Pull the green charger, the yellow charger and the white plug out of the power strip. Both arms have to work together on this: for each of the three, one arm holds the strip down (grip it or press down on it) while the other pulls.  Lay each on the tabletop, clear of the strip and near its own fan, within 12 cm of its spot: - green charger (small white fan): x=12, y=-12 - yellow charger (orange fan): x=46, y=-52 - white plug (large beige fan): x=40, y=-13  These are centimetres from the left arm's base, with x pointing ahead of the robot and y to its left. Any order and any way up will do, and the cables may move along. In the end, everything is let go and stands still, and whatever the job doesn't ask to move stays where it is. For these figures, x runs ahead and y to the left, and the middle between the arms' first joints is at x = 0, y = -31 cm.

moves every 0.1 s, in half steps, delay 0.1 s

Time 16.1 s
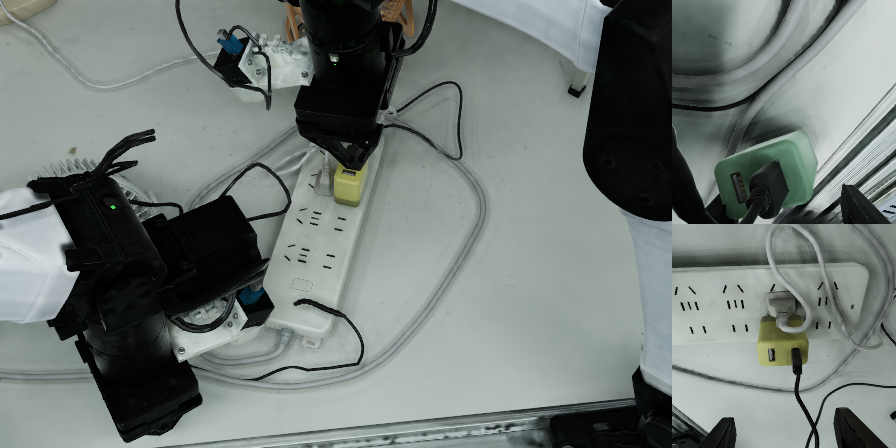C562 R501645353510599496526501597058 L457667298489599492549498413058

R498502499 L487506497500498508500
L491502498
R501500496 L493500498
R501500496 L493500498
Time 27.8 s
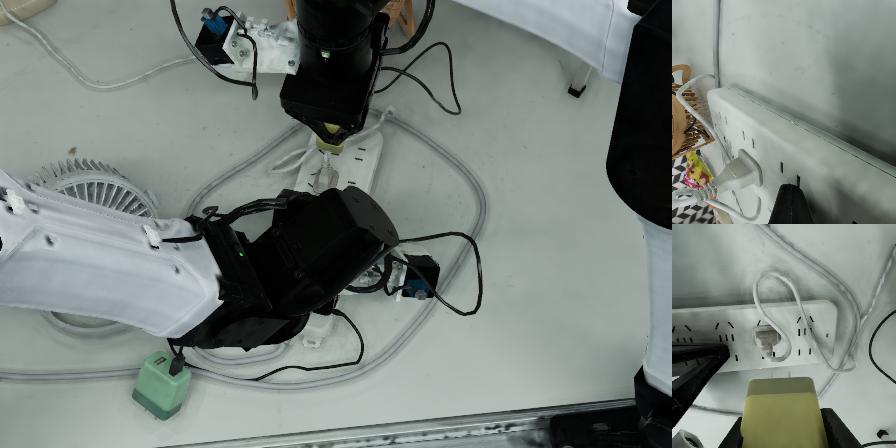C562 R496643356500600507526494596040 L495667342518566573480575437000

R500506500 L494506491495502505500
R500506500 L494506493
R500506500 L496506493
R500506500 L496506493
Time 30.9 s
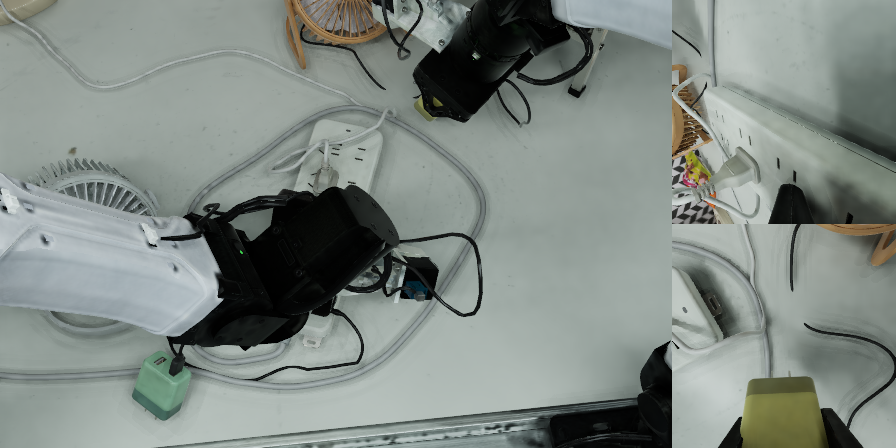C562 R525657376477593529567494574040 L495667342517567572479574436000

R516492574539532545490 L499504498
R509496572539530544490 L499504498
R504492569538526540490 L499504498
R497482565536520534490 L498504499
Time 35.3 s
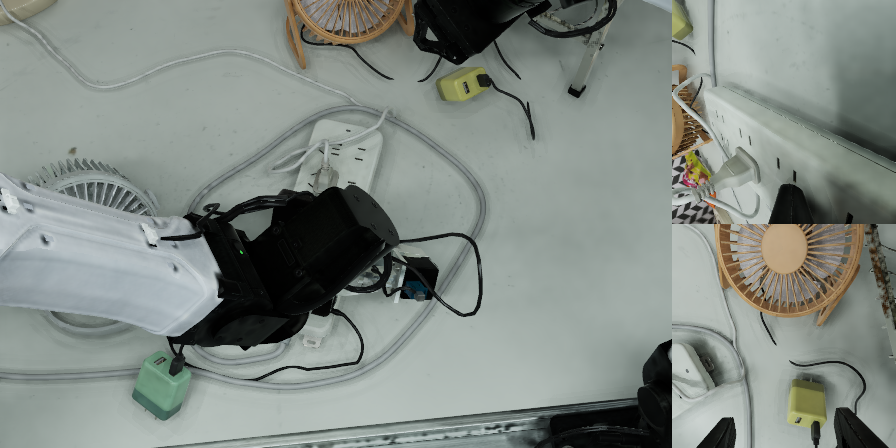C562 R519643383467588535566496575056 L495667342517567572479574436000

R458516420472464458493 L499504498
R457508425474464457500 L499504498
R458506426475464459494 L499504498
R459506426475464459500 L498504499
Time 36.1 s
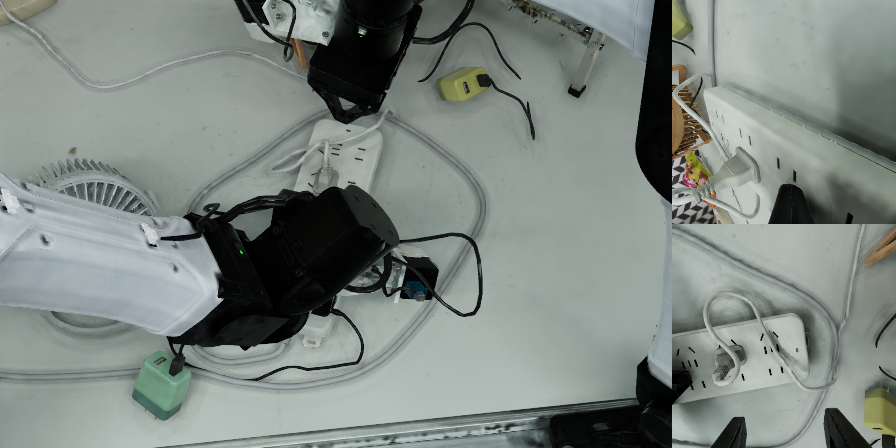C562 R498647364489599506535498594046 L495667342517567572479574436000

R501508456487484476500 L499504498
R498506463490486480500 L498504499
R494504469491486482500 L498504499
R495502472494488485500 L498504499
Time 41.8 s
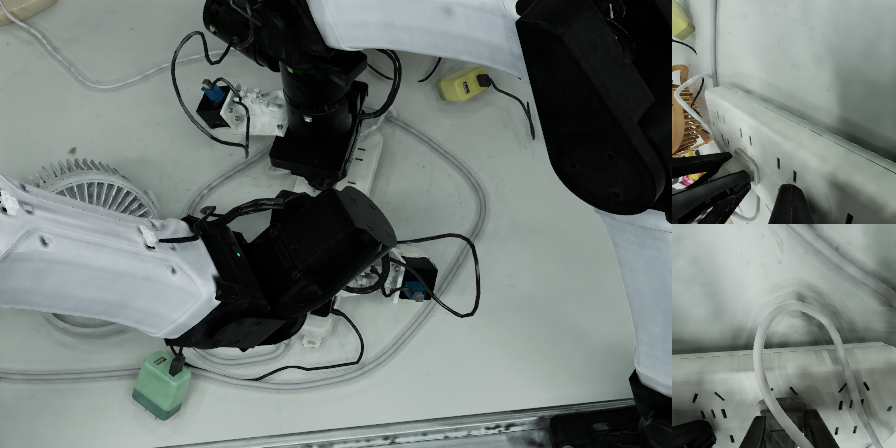C562 R493664355502600499527500596022 L495667342518567572480574436000

R469374523519500524490 L457596447466510528500
R488412507510500514490 L466580457473508522500
R503452495 L475564467478508518500
R507470494 L481550474481506515500
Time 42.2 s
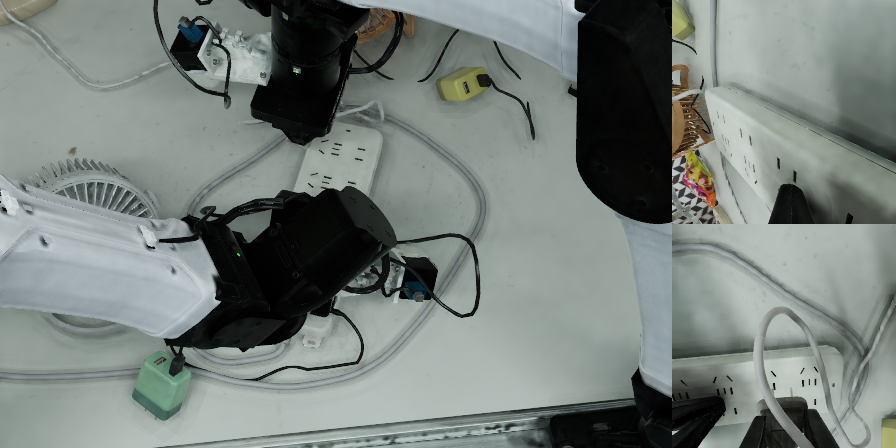C562 R488650359492599507528495596022 L495667342518567572480574436000

R503470497 L484540479485504512500
R498470501 L485536481487504512500
R497470503505500505490 L488530485490504509500
R497470503505500505490 L490524486492502508500
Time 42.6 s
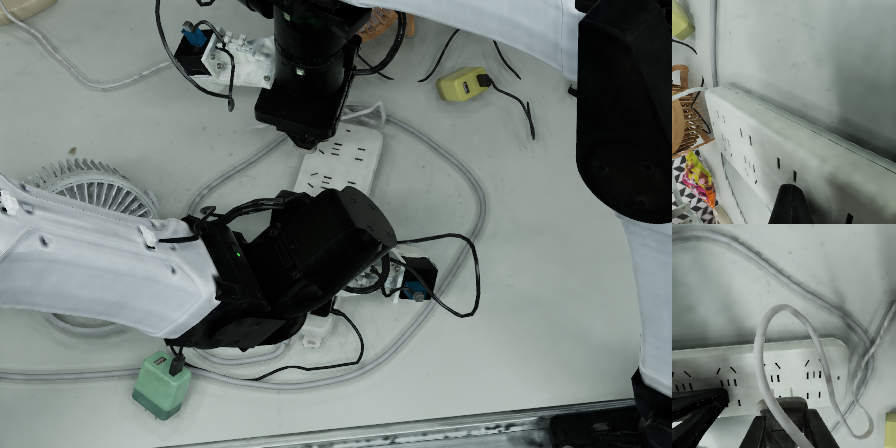C562 R489651358493600506528496596022 L495667342518567572480574436000

R495470503505498505490 L491520490494502508500
R497472503505498505490 L494514493495502505500
R498476501503498505490 L495510497495500505500
R500484500 L498504499497500503500
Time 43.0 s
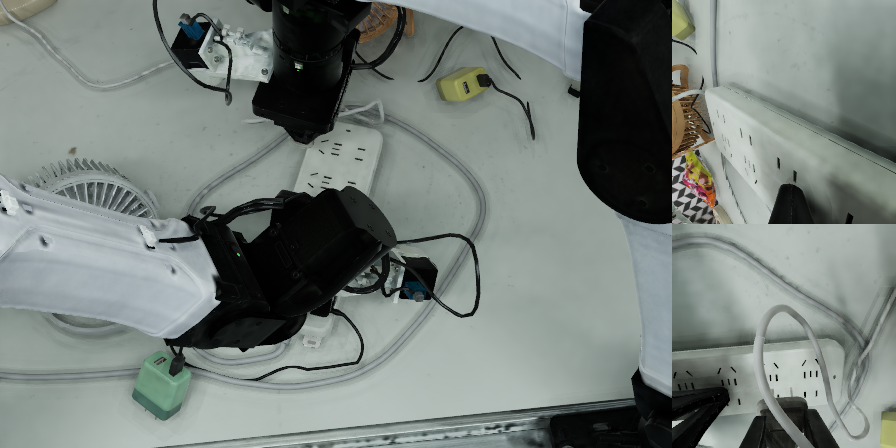C562 R489648358492599507528496596022 L495667342518567572480574436000

R500490500
L499504498
L499504498
L499504498
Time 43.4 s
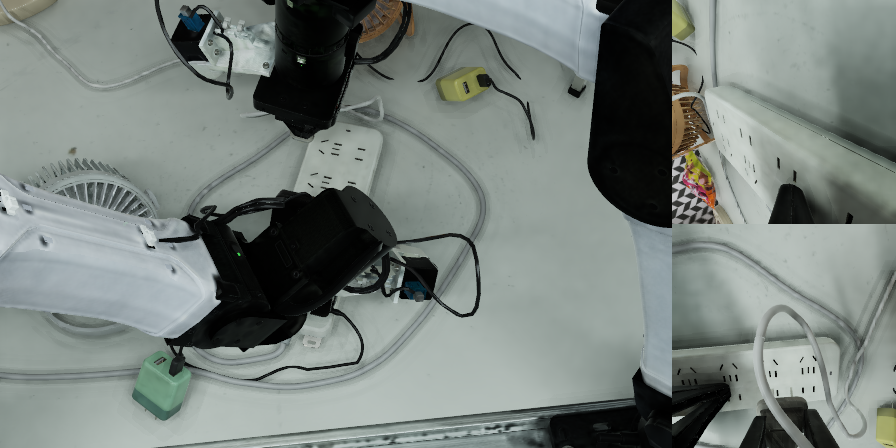C562 R489647358491599508527495596022 L495667342518567572479574436000

L499504498
L499504498
L499504498
L499504498
L499504498
L499504498
L499504498
L499504498
L499504498
L499504498
R489504507503504503490 L503494503502500499500
R480506511504506507490 L506484507505498497500
R455512526507512519490 L504464501
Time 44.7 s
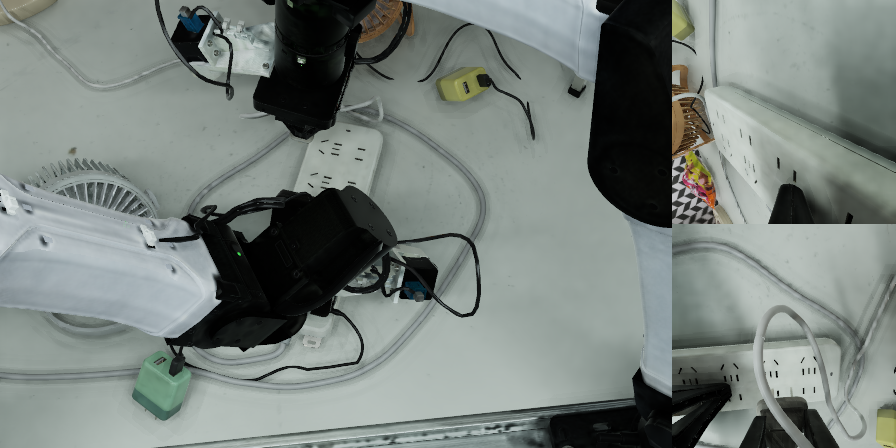C562 R488646358490599508527495596022 L495667342518567572479574436000

R434520540512516528490 L501446496
R418528549514522536490 L497430488505496497500
R411538553512524538490 L500416485509494494500
R423542543508520531490 L511412495515494488500
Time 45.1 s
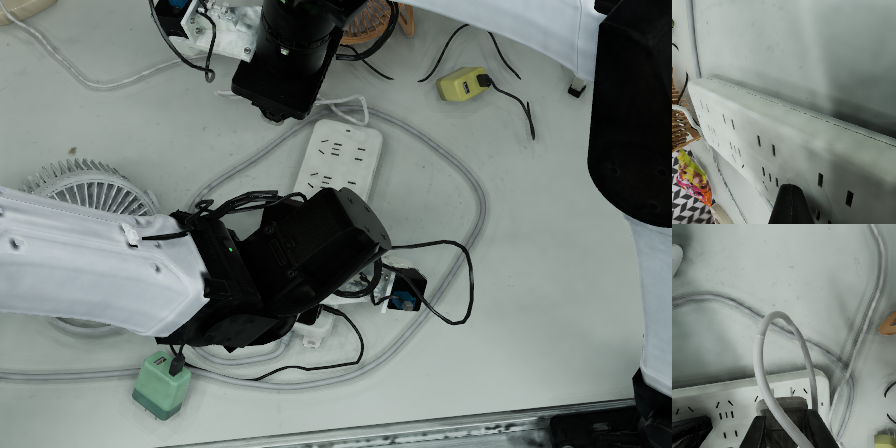C562 R480646364476596517535493593022 L490667337513574566472567431000

R417544545509520533490 L520398499520492480514
R413546546509520535490 L526384503524488473513
R420542540509520533490 L532382510525488470510
R416546543509520535490 L534376510529486468531
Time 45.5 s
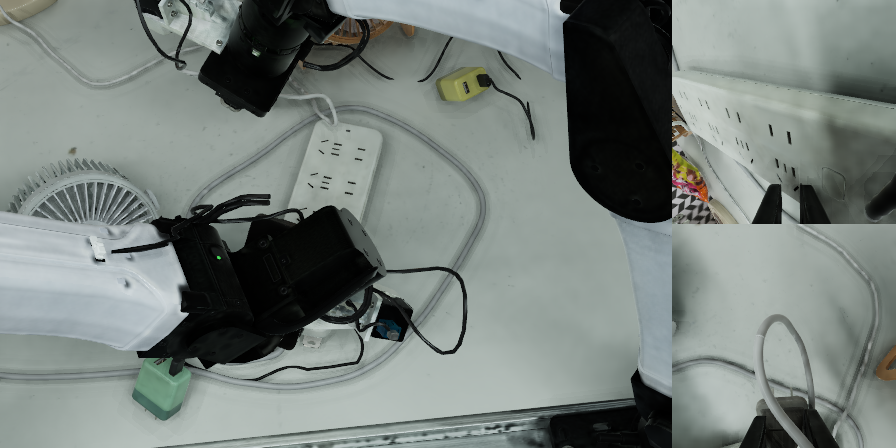C562 R470649371464590524543494590022 L487664330511577563466562429012

R415550547512522538490 L534372510529486468531
R425548543511520534490 L537374513531486467517
R430560541511520534490 L539370512532486465532
R436560538511520534490 L537372515532484465532
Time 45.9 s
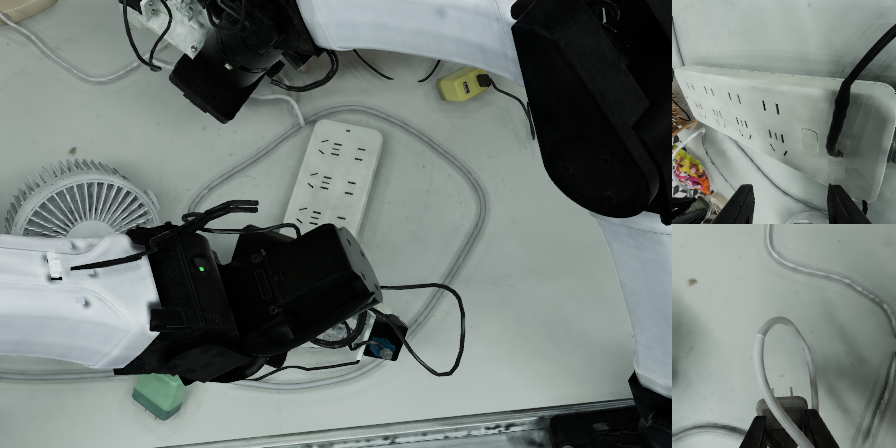C562 R461655375453583531551496586022 L486659325511578562466562429058

R439560537511520534490 L537376513530486465517
R454546529509516527490 L539384523530486465500
R461540525509512518490 L540388527530486465517
R469534523508508514490 L541394528530486465517
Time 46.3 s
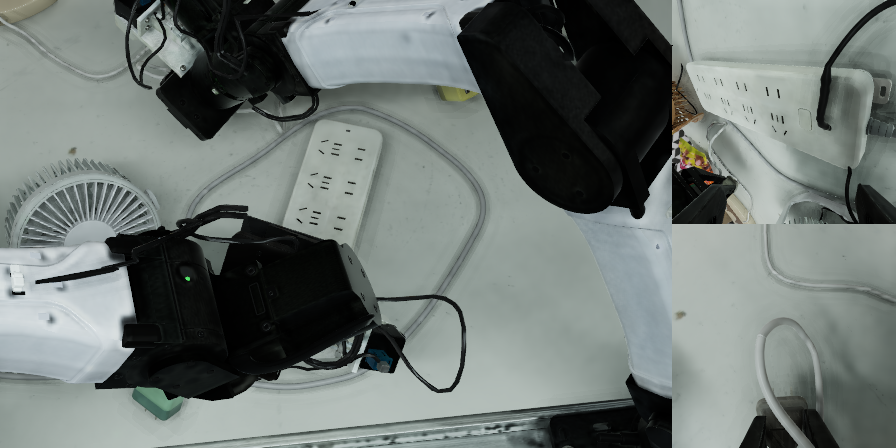C562 R455662378446576536556500583022 L484655321509577563465561429082

R474538519506506509490 L545394527529486463510
R479544516503506505490 L547394529531486461500
R483544513501506504490 L548394531531486461500
R483536513503506503490 L548396533531488461500
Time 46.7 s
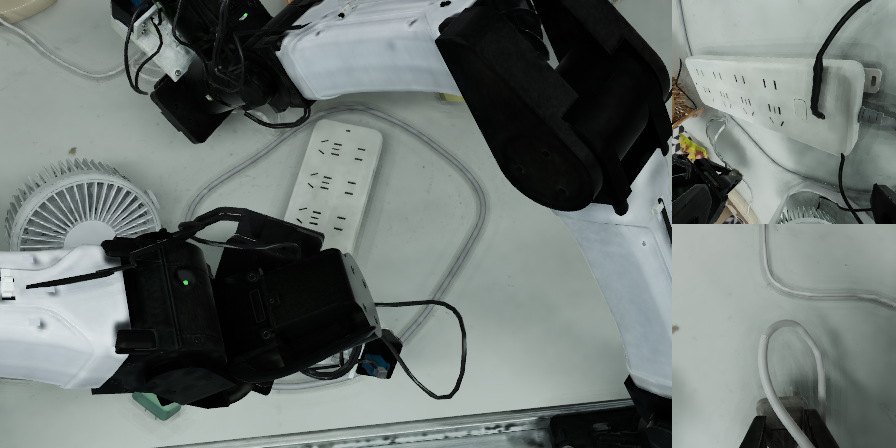C562 R453665380445575537556500583022 L483653320508577563465561429091

R485530512503506505490 L549398537529488461500
R484528510503506505490 L552400538528488459500
R486530510503506505490 L553402537530488459500
R488530509503506503524 L552404538530488459500
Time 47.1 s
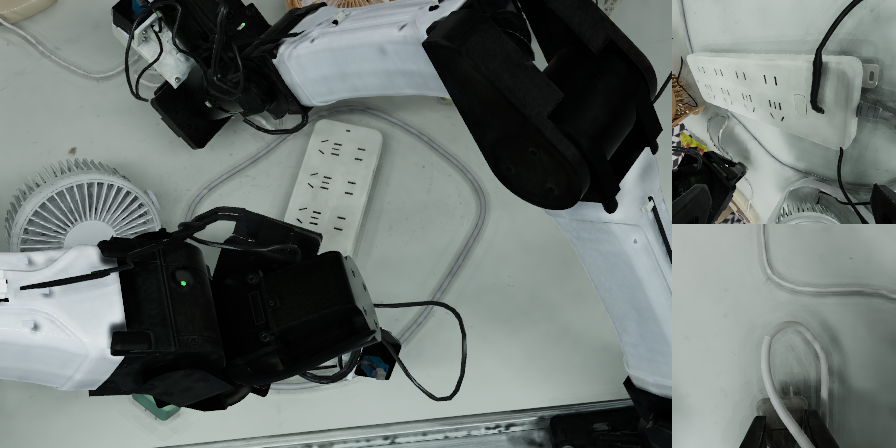C562 R453667380445574538557500582022 L483652320508577563465561429091

R490530509503504503524 L552406538530490459500
R491526506502504501521 L549414535527490462500
R493526506 L539436529523492471500
R495528505 L527462522516494481500
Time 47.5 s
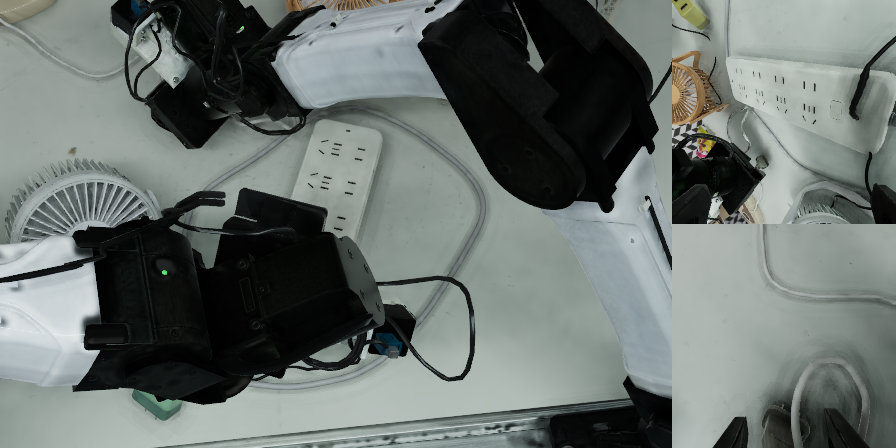C562 R452667381444573538557500582044 L487644322514572568474569433091

R495528503 L516482514511496489500
R497526503 L511490510506498492500
R498516501 L507496504
R499504502
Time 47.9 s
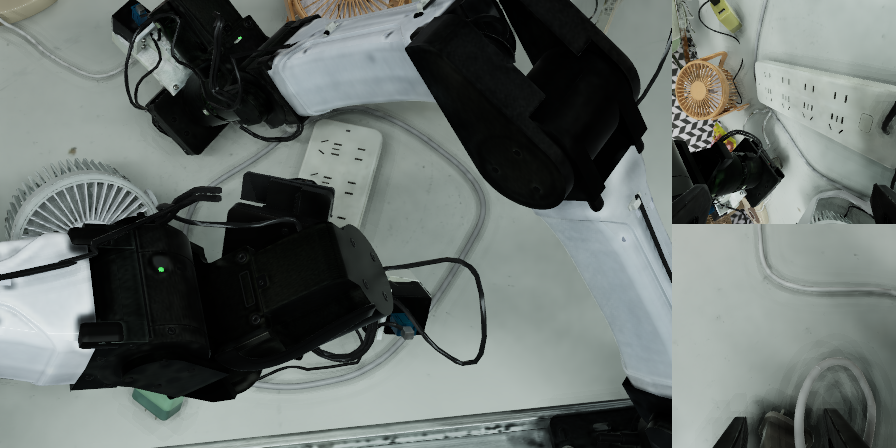C562 R451671381445573539557500582044 L490640324517566573480575437091

L500504500
L498506499
L498506499
L498506499
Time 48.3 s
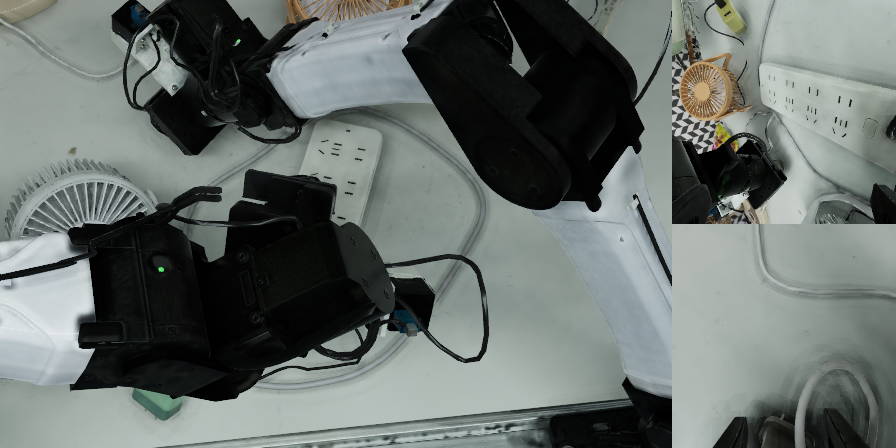C562 R451670381444573540558500581044 L490640324518566573481575437091

L498506499
L498506499
L498506499
L498506499
L498506499
L498506499
R507494494 L498506499
R512482491 L498506499
R524454483 L498506499
R535422476 L498504499
R538372473501500504521 L498504499
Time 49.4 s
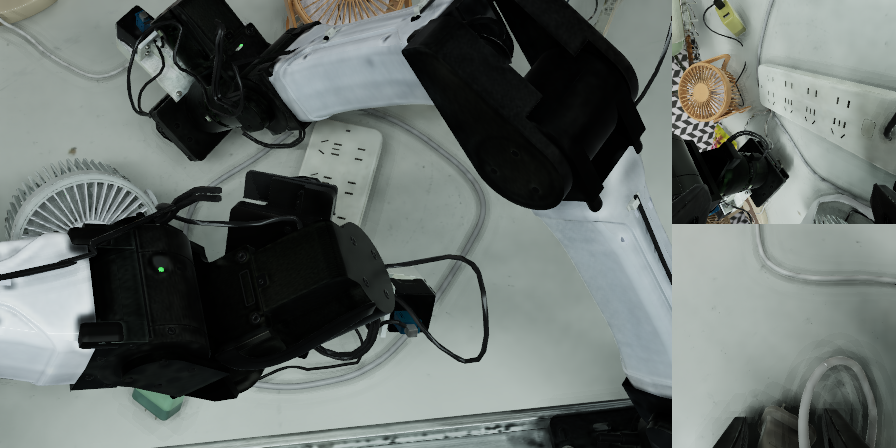C562 R454672379447576538558500581044 L490640324518566573481575437091

R535334476504500507521 L496504499
R530332480504500507531 L496504499
R530354480501500504520 L498504499
R524396483498500501518
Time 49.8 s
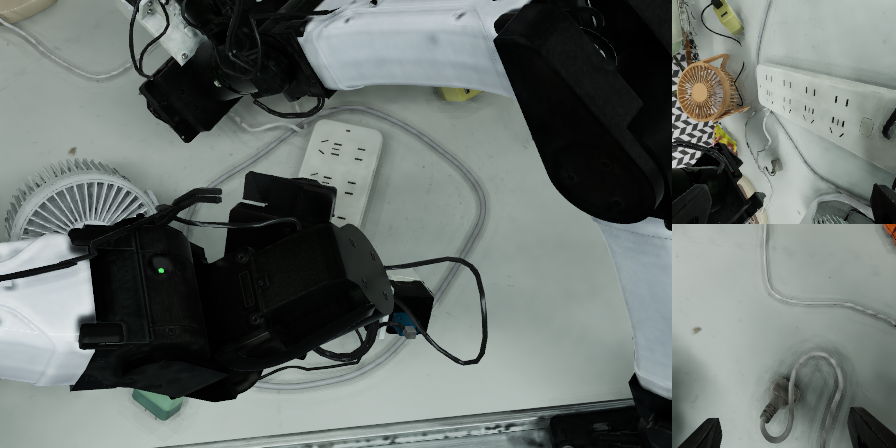C562 R458649376444572540558500581084 L490641324518566573480575437091

R521422486498500499508
R517446487
R512454491
R507452496
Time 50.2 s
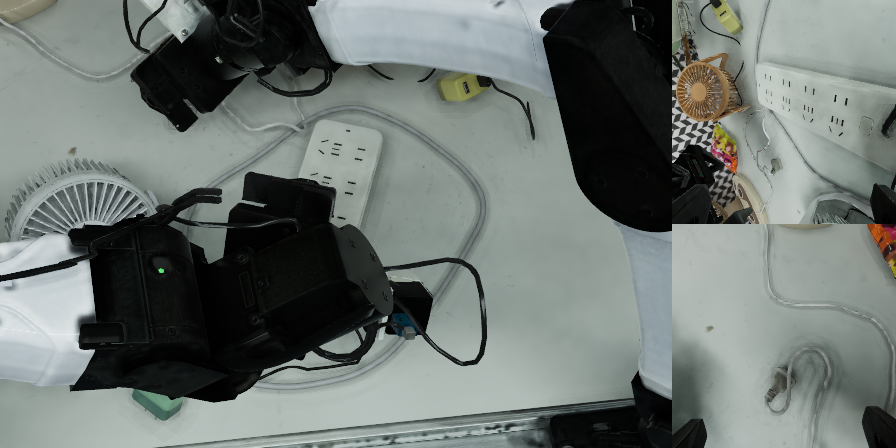C562 R460646375446575538558500581091 L490641324518566573480575437091

R504448499504500507500
R502446501504500507500
R501444502506500509500
R499448502506500509500
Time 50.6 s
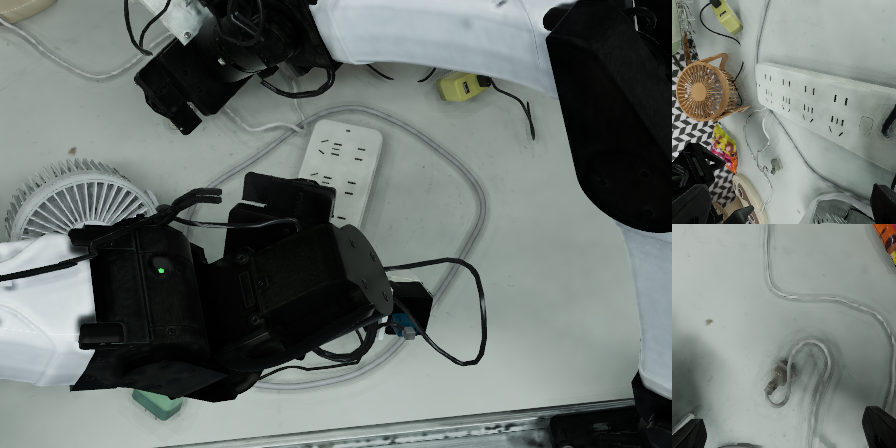C562 R460644374447575538558500581091 L490641324518566573480575437091

R498462501504500507500
R501486502
R500506500
R501514498
